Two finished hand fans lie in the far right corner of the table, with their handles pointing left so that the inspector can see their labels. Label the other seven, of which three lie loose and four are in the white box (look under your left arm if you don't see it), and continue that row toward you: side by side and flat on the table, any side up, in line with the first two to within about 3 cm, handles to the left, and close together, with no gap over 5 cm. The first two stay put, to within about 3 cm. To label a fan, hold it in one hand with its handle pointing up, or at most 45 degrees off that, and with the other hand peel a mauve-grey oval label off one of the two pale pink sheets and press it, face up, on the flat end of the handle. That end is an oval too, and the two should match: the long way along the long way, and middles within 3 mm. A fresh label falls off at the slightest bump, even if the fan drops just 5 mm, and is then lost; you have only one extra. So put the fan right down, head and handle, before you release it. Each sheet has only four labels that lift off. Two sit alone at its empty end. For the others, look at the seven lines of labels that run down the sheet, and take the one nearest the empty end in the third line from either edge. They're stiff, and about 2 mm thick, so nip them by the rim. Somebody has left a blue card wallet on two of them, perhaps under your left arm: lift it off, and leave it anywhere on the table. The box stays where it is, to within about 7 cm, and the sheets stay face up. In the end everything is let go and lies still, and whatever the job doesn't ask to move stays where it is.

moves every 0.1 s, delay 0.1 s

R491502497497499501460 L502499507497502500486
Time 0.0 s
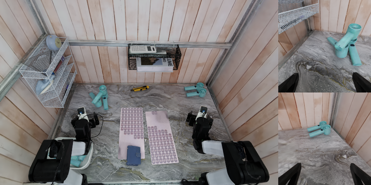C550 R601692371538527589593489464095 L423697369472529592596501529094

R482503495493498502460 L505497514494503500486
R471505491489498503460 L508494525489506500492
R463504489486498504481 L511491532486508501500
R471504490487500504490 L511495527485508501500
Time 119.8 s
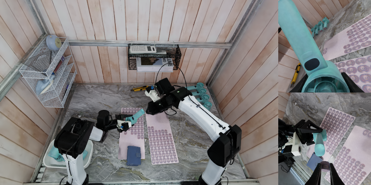C550 R517671358449585516578537551019 L497701362591519537516566427053

R496478493504497505500 L510490496512509497490
R496480493503497504500 L511491496511509497490
R497483494503497504500 L509492497510508497490
R496485493502497504500 L507492498509507497490
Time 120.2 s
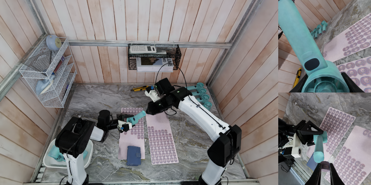C550 R517671358449585516578537551019 L499700361593518533512569429053

R496485494503497504500 L506492499508506498490
R496484494503497504500 L505492499508505498490
R496484494503497504500 L505493499507505498490
R496484494503497504500 L504494499506504498490
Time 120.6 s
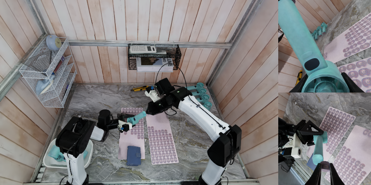C550 R517671358449585515578537551019 L499699361593516532511572431053

R496484494503497504500 L503496499504503498490
R496484494503497504500 L502496499503502499490
R496485495503497504500 L501497500
R497485496503498503500
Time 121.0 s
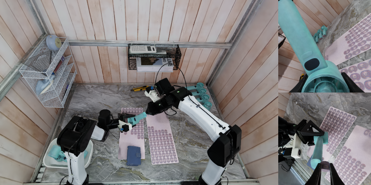C550 R517671357449585515577538551019 L500698360595513529510574434053

R499486497503499503500
R500487498503499502500
R500490500
R500496501
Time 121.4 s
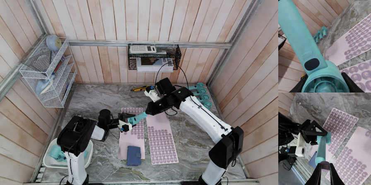C550 R516668356446583515575539554019 L500698360595513529510575434053

hold
hold
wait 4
R500502501
R500502501
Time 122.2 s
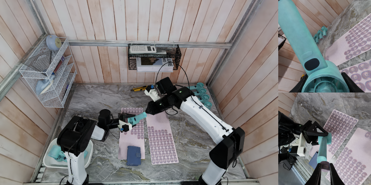C550 R516667356446583516575538554019 L500698360595513529509575434053

R500502501
R500503501
R500503500
R500503500
R500503501
R498506499
R496507497498499499500
R495510496498499499500
R494512496497499498500
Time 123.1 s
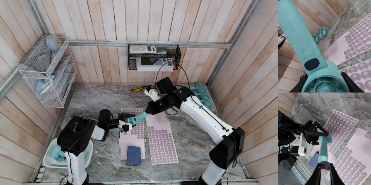C550 R516667356446583516574538555019 L500698360595514529510574434053

R494512495497498498500
R494513495497498498500
R496510496497499499500
R498507497
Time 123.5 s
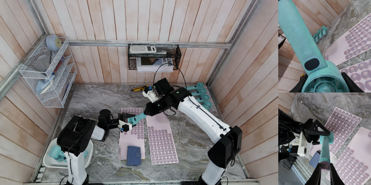C550 R514669355446583514574538555019 L500698360595514529510574434053

R499506498
R499506498
R499506498
R499506498
R499506498
R499505498
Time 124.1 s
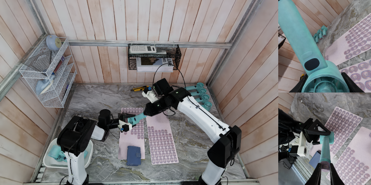C550 R514669355447583513574539555019 L500698360595514529510574434053

R500504498
R500503499
hold
hold
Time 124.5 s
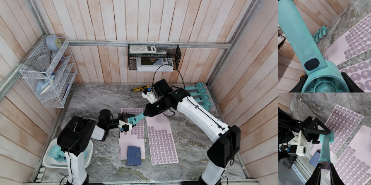C550 R514671354447584512574539555019 L500698360595514529510574434053

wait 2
R498501501
R497502501
R497502501
R497502501
R497502501
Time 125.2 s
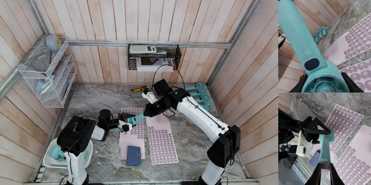C550 R514671354447584512574539554019 L500698360595514529510574434053

R497501501
R498501500
R498501500
R498501500
hold
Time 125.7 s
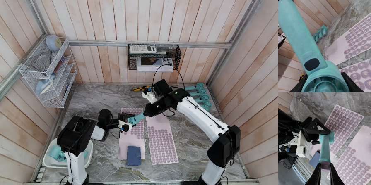C550 R514671355447584512574539554019 L500698361595514529510574434053

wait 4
R501492503502500501500
R503484507504501502500
R503484507504501502500
R503484507504501502500
R503486506503501502500
R504486506503501502500
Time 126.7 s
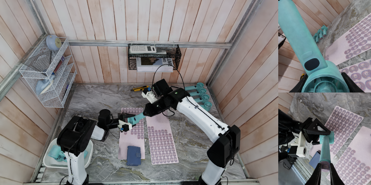C550 R513670355446583513574539555019 L500698361595514529510574434053

R504489505
R505493503
R504496500 L499502500
R504497500 L499502500
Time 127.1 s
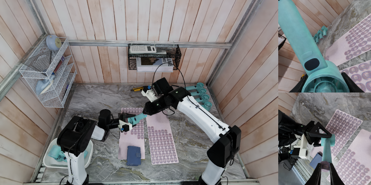C550 R512668356445582515573539556019 L501698360595513529510575434053

R504497500 L499502500
R503497499 L499502500
R502497499 L499502500
R501497498 L499502500
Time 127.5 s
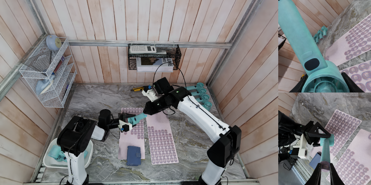C550 R513668356445583515574539556019 L501698360595513529510575434053

R501497499
R500497499
R500497499
R500497499
R500498499
R500498499
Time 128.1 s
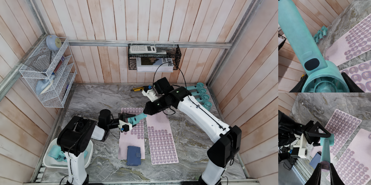C550 R513668356445583514574539556019 L501698360595513529510575434053

hold
hold
hold
hold
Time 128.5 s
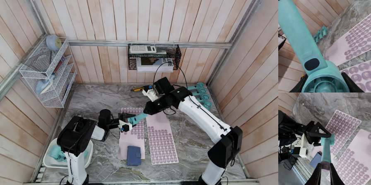C550 R513667356445582515573539556019 L501698360595513529510575434053

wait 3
R500504499
R501507497498500499500
R501509496498500498500
R501508496
R501506497
R502505499
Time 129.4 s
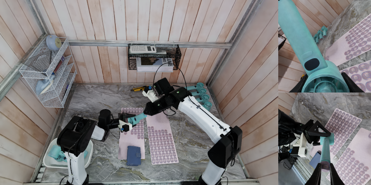C550 R514668355446583514574539555019 L501698360595513529510575434053

R501503499
R501503499
R501503499
hold
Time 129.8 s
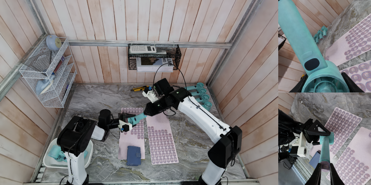C550 R514669355446583513574539555019 L501698360595513529510575434053

hold
hold
hold
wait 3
R499502499499499499500
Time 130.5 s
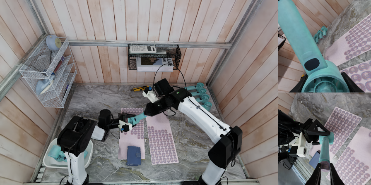C550 R514669355446583514574539555019 L501698360595513529510575434053

R497505498
R496505497
R497505498
R498505499
R499504500
